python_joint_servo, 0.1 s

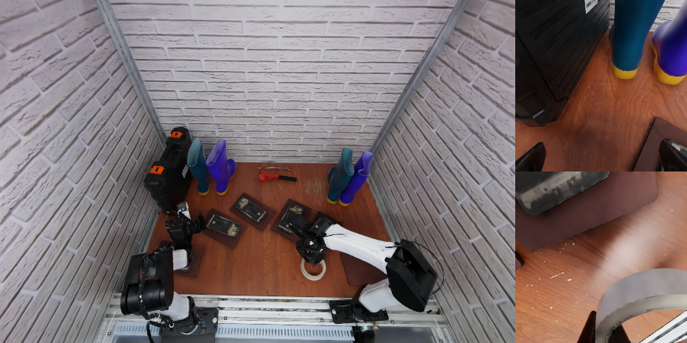R joints 41 87 53 -56 -1 100, 185 -145 62, -1 1 -100, -86 -51 1, 12. L joints 7 91 22 44 -1 0, 388 349 86, 90 11 -42, 12 -99 1, 94. Camera -78 74 936, 64 -4 -77, -6 -100 1
right.servo_j([0.711, 1.522, 0.930, -0.970, -0.012, 1.744])
right.gripper.move(0.012)
left.servo_j([0.115, 1.580, 0.391, 0.762, -0.011, -0.003])
left.gripper.move(0.094)

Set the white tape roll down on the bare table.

right.servo_j([0.728, 1.553, 0.886, -0.896, 0.005, 1.772])
right.gripper.move(0.000)
